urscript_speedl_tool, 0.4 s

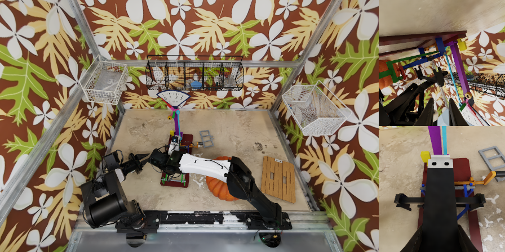R -79 757 413, 1 68 73, 99 8 -9, 39. L -219 768 405, 71 29 64, -58 -29 76, 19. Camera 881, 0 78 63, 100 0 0

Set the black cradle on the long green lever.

speedl(in_tool([-0.010, -0.001, 0.006, 0.00, 0.00, 0.00]), a=5) # right
rq_move(255) # right
speedl(in_tool([-0.001, -0.001, -0.001, 0.00, 0.00, 0.00]), a=5) # left
rq_move(200) # left
